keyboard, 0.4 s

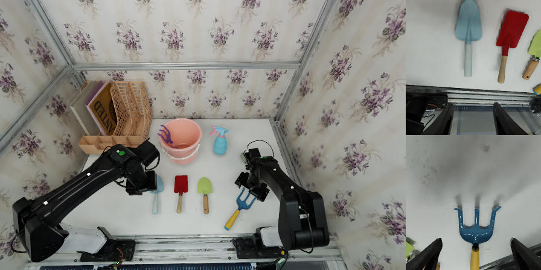R 216 808 347, -1 100 1, 80 1 -60, 87. L -212 696 303, 9 100 1, 98 -9 19, 52. Camera 875, 0 76 65, 100 -1 0

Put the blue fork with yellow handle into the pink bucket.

R> d10 f1 w4 k4 e2 j1
